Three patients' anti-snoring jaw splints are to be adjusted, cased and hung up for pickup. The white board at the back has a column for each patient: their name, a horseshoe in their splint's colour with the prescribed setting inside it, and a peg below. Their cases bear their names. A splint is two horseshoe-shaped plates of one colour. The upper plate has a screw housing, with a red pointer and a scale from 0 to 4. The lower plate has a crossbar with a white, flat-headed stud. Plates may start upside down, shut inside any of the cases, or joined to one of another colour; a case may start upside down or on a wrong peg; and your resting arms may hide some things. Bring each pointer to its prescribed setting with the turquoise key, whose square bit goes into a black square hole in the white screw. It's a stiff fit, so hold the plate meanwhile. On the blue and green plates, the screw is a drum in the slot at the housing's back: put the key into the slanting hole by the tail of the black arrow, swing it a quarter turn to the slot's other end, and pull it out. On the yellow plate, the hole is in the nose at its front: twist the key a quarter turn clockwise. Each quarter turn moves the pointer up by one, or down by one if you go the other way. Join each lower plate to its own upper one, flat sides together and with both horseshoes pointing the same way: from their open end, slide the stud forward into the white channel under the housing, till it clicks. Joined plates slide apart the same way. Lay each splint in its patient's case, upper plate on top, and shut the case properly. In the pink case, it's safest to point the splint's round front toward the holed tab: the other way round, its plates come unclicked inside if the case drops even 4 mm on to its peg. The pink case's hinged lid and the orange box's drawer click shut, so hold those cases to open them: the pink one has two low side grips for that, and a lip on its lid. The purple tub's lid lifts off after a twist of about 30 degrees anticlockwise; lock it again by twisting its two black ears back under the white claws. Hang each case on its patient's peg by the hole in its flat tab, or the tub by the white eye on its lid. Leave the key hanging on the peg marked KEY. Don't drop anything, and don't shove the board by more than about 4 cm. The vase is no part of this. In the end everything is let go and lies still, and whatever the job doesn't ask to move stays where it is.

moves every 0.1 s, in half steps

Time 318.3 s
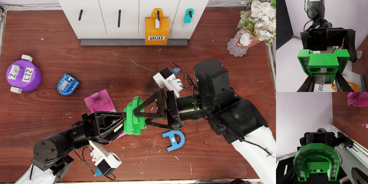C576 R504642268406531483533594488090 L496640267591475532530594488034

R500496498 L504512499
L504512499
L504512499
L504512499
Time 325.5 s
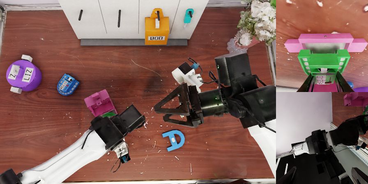C576 R516637270406530482533594488090 L479703268488596524411500455034

L497520497
L497516497
L497512497
L495508495
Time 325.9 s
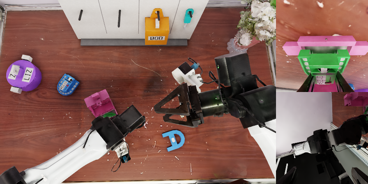C576 R516637270406530482533594488090 L479705269488596524411500455034

L495506495
L495506495
L495506497
L497504497
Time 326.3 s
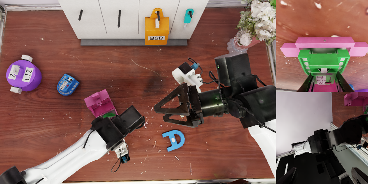C576 R516637270406530482533594488090 L479706268487596524411499455034

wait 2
L499502498500500500514
L499502498500500500513
L498502500500500500512
L501496502
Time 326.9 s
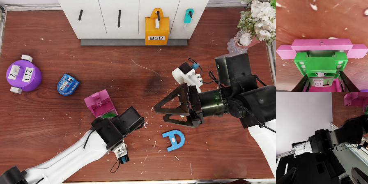C576 R516637270406530482533594488090 L478707268487596523411498455046

L503494503
L504494501
L503494503
L503494503
L506478500
L508462494
L509434488
L509412480501496496500
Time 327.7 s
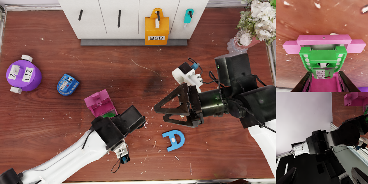C576 R516637270406530482533594488090 L479704268487596523411499455046

L505402481502472492500
L498406485501448488500
L485420494501416482500
L477432500500394475500
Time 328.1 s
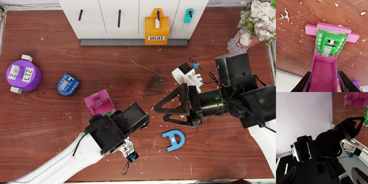C576 R516637270406530482533594488090 L482687268489596525424508435046

L474436506501376471500
L475436510502368469500
L481436510502364468500
L483444508500362469500
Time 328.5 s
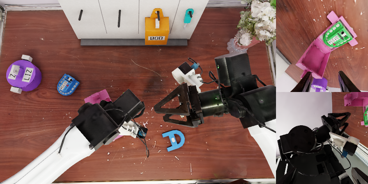C576 R516637270406530482533594488090 L479675273491597524478521405046

L483450508497362470500
L482454508495360470500
L483452508497360470500
L483450508497360472500
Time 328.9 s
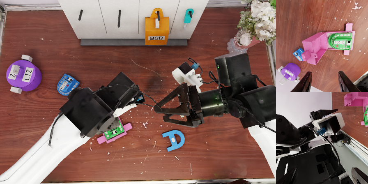C576 R516637270406530482533594488090 L476666277492598521544522413046

L484464514497360472500
L481480520496358474500
L475506527496358476500
L475524535496358476500
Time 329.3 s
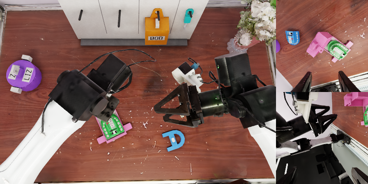C576 R516637270406530482533594488090 L473661281493598517587514453046

L477534542498360477500
L482538547500362475500
L490542547503384478500
L495548542505404481500
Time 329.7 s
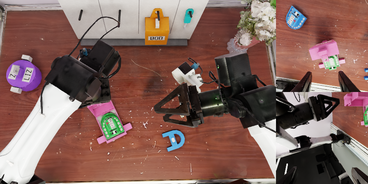C576 R516637270406530482533594488090 L468667287493599512597504522046

L501548529503438488500
L504548517500462492500
L507532512499480496500
L504522509499488496500
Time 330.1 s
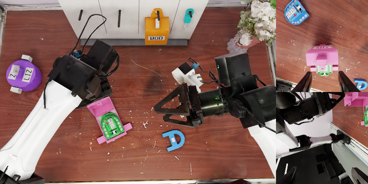C576 R516637270406530482533594488090 L468672289494599512591500541046

L502514507499492498500
L501514504
L500514502
L500514502
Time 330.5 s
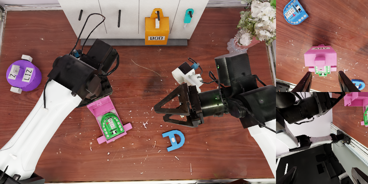C576 R516637270406530482533594488090 L468672290495599512591499542046

L500514502
L498510500
L500506500
hold
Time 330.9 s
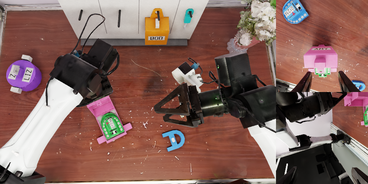C576 R516637270406530482533594488090 L468674290495599511590500544046

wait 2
L498502500
L498504500
L494510500
L492514500502500500500
L491518502
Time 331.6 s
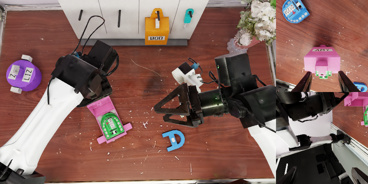C576 R516637270406530482533594488090 L467677290494599509590502544046

L493518502506500500500
L497504505509500498500
L496500507511500499500
L496492509511500497500
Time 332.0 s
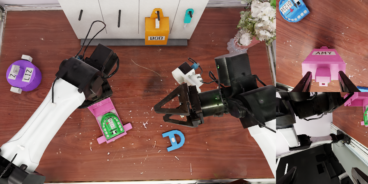C576 R516637270406530482533594488090 L467682289493599507590503544046

L494494507511500499500
L492486506511500499500
L494486507511502499500
L494488507511502499500
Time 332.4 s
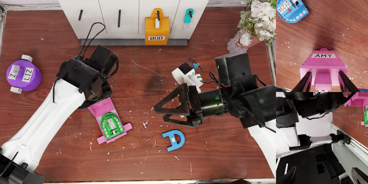C576 R516637270406530482533594488090 L466684290493599508589502545046

L495488505509502498500
L495490505508502500500
L493492502506502500500
L493492502
